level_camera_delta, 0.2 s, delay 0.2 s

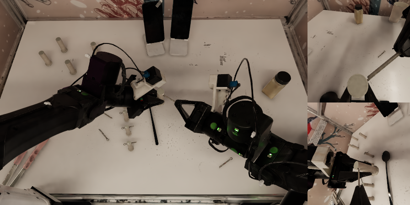R 64 508 246, -70 30 65, 55 81 21, 3. L 10 558 290, 84 51 20, 23 1 -97, 19. Camera 700, -1 90 44, 100 1 0

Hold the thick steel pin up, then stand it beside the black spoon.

R499498502500501500497 L500500500500500500481
